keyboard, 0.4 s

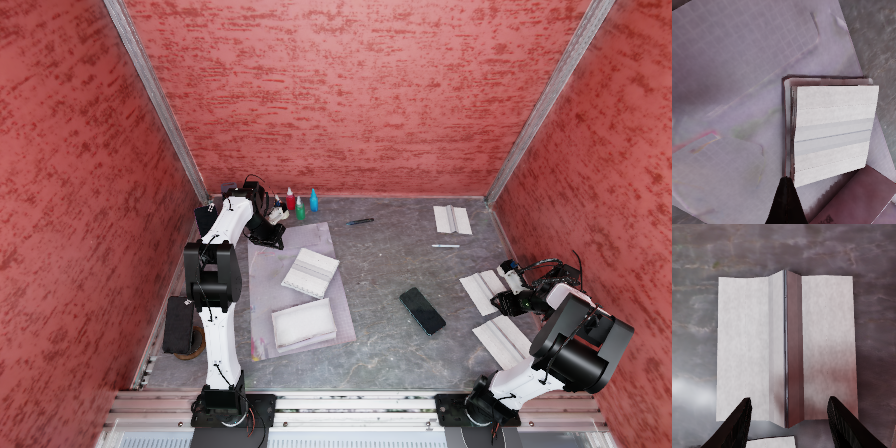R 516 850 405, -15 87 47, 95 0 30, 52. L -169 795 556, 39 92 4, 87 -35 -35, 0. Camera 891, 1 77 63, 100 -1 0

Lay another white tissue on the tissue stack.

R> d1 f11 w2
